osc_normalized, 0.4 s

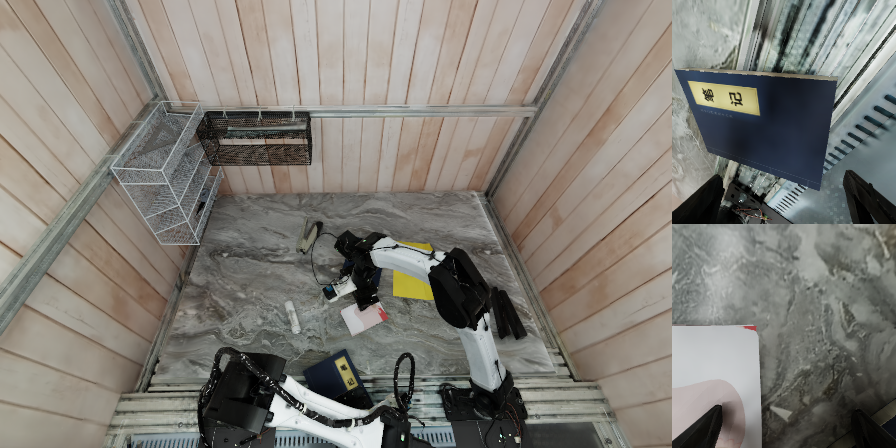R 298 0 17, -7 14 -99, 92 39 -1, 92. L -28 27 71, 35 17 -92, -84 -38 -39, 87. Camera -126 63 876, 64 -1 -77, -2 -100 -1

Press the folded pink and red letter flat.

[-0.053, -0.020, 0.107, 0.001, -0.004, 0.000, -1.00, 0.008, 0.006, 0.001, 0.003, -0.001, 0.007, -0.89]
